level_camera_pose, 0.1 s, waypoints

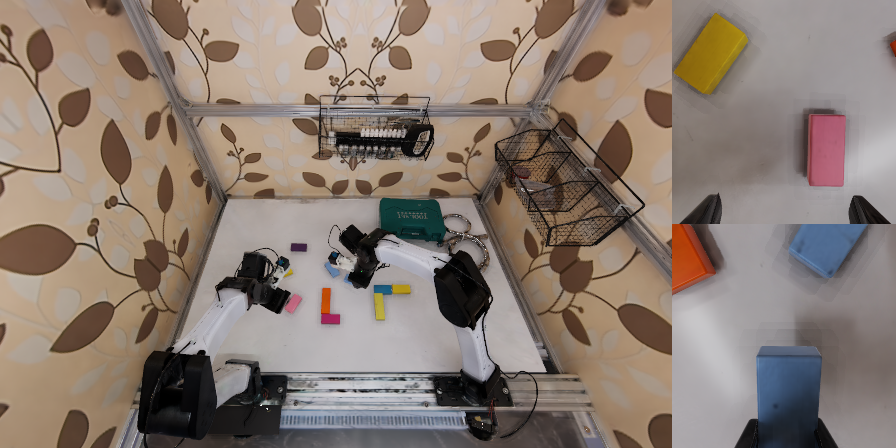R 66 837 437, -13 99 5, 44 1 90, 27. L -194 814 377, 20 91 36, 87 0 -49, 73. Camera 889, -1 77 63, 100 1 0
R517709359487599505544501590027 L451703344520591536587500451073

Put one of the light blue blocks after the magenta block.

R517707342481598504520500598000 L451703344520591536587500451072
